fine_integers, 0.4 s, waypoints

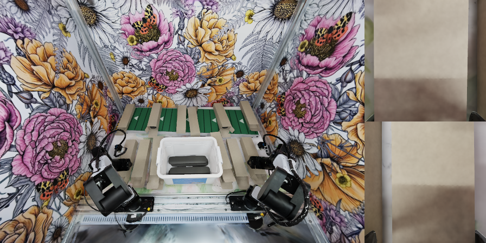R 204 -393 48, 44 13 -89, 0 -99 -15, 85. L 205 408 40, 41 -12 -90, -1 -99 13, 82. Camera -176 30 853, 67 2 -74, 0 -100 -3
20399,-39315,4751,-29201,441,-6727,8484,20504,40781,3984,29436,278,6287,8206

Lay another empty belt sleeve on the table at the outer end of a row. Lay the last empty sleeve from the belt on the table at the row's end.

21481,-40643,10624,-29526,682,-6756,8578,18616,40513,8299,29233,368,5688,8256
